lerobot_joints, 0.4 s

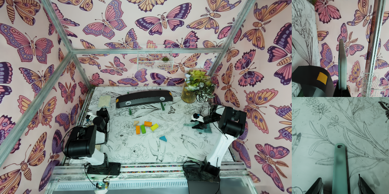R joints -21 128 81 -65 -42 -119, 338 -313 19, -2 73 -68, 100 0 -3, 55. L joints 8 89 12 75 -4 -90, 365 371 165, 97 22 -3, 3 0 100, 3. Camera -118 43 898, 63 3 -77, 5 -100 1
{"right_j1.pos": -21.1, "right_j2.pos": 127.8, "right_j3.pos": 81.1, "right_j4.pos": -65.4, "right_j5.pos": -42.0, "right_j6.pos": -119.2, "right_grip.pos": 58, "left_j1.pos": 8.4, "left_j2.pos": 88.9, "left_j3.pos": 12.3, "left_j4.pos": 74.8, "left_j5.pos": -4.3, "left_j6.pos": -89.6, "left_grip.pos": 3}

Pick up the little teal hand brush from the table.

{"right_j1.pos": -21.1, "right_j2.pos": 123.2, "right_j3.pos": 78.8, "right_j4.pos": -60.3, "right_j5.pos": -43.7, "right_j6.pos": -108.8, "right_grip.pos": 59, "left_j1.pos": 8.4, "left_j2.pos": 88.9, "left_j3.pos": 12.3, "left_j4.pos": 74.8, "left_j5.pos": -4.3, "left_j6.pos": -89.6, "left_grip.pos": 0}
